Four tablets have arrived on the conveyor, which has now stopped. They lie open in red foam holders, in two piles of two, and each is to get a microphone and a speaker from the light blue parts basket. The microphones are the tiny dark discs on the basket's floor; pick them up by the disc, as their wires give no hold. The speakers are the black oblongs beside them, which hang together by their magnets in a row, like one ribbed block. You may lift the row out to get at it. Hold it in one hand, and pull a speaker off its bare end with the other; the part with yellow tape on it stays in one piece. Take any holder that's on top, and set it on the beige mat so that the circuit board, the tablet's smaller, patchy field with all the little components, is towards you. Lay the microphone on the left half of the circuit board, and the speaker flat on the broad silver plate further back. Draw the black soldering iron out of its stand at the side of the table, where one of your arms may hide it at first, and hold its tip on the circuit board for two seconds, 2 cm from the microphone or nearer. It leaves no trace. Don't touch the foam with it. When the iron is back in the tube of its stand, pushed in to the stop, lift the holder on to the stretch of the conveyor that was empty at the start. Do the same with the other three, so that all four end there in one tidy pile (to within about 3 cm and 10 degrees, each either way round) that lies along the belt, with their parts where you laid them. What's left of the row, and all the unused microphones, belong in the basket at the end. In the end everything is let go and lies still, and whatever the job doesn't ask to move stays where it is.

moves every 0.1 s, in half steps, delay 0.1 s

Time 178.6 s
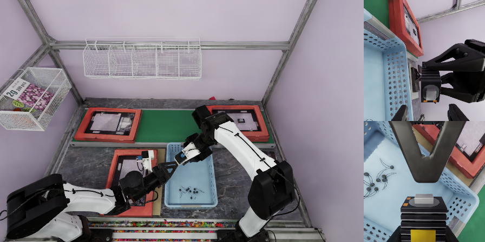C551 R506677344457590496440475576036 L495675335577510562524404487045

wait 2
L507498504
L513496510
L520496517
L526492523
L526492523501498498500
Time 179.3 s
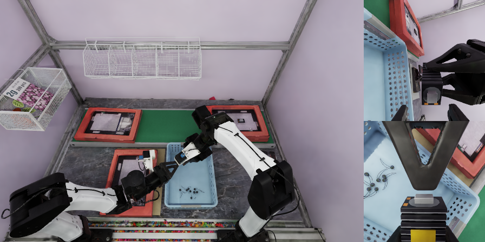C551 R506677344457590496440475576036 L497676336577511562524404487045

L524492522
L516494516
L509494512
L504496509
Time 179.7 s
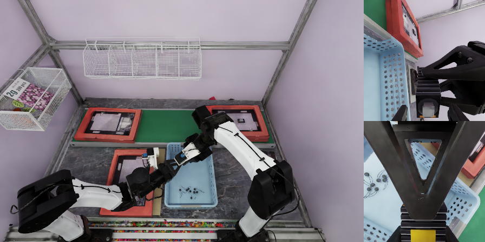C551 R506677344457590496440475576036 L500675338577511563524404487045

L502496508
L502496508
L502496508
L503496507
L501498505
hold
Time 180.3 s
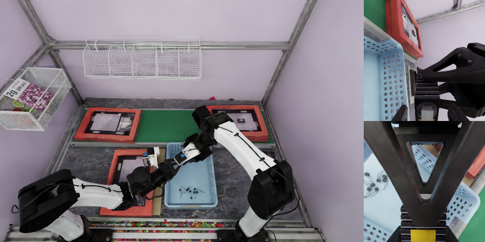C551 R506677344457590496440475576036 L500675339577510563524404487045

hold
hold
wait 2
L502498501500500500469
L502498501500500500469
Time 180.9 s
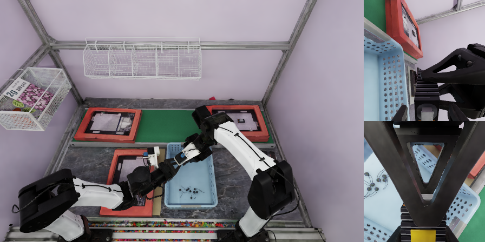C551 R506677344457590496440475576036 L500675339577510563524404487038

L502500501500500500483
L502496501501500498491
L500498500501500498491
L500498500501500498491
R503500502500502500490
R507500504 L500496500
R517500515500508500490 L500496500
R526498523500514500490 L500496500
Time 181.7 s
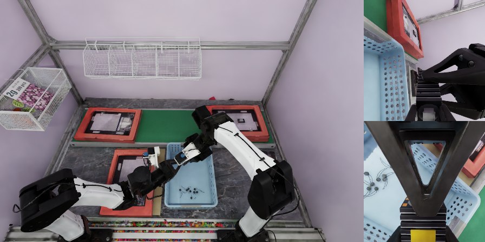C551 R506677344457590496441475577036 L500675339577511563524404487024

R535510539501526498490 L489514484498504508490
R546522556503538495490 L477536465493508515490
R535564554496554488490 L439568447481520540490
R515600544488562486490 L406590432469530563490
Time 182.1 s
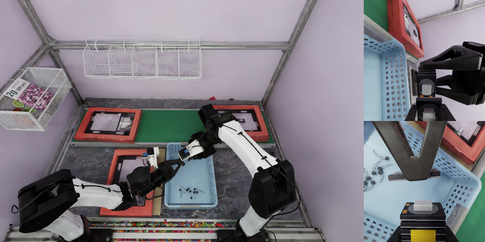C551 R513681350459591502453476585036 L497678336578516561528405489024

R504630533480566483490 L371610439452536588490
R497638528478566482490 L349640440439542610490
R496622523481554484490 L342648452432542622490
R495606520487544487490 L336628455429544626490
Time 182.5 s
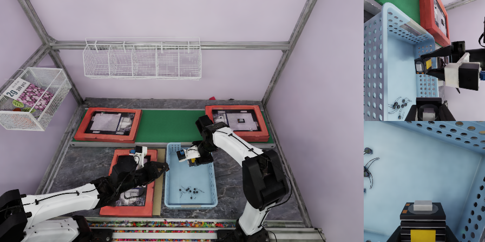C551 R514704351470595498478495597036 L480685336571551548559419499024

R497574510492526490490 L325598465432542625490
R497550501496512495490 L322582470434542626490
R495522501 L329580474435542620490
R495506504 L339576473437538614490
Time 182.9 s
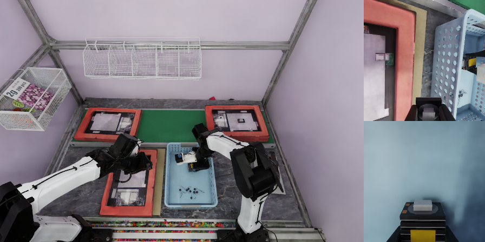C551 R515714350474596495487501599036 L460693344537590524592460506024

R495500504 L368576479448530590490
R496500502 L397568489462522568490
L434562486475512541490
L464554486487506522490
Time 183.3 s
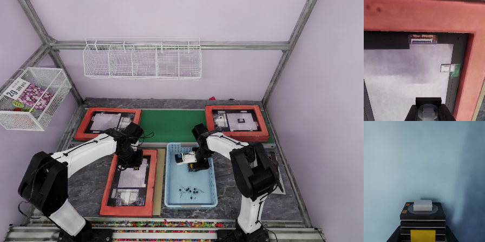C551 R514714351473596496487500599036 L446705347506600505600494501024

L478540475488504512490
L478538466487504511490
L478530463487502511490
L478522463486502512490
